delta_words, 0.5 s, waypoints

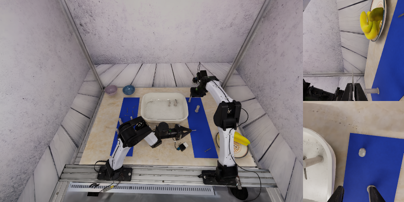R 302 735 681, -12 92 36, 99 9 9, 33. L 211 740 384, 99 1 12, -1 100 -1, 2. Camera 862, -3 76 65, 100 4 0

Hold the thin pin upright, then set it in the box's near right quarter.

R right 1 down 37 away 49 tipaway 7 ccw 25 tipright 2 open 1 L right 0 tipaway 0 close 2
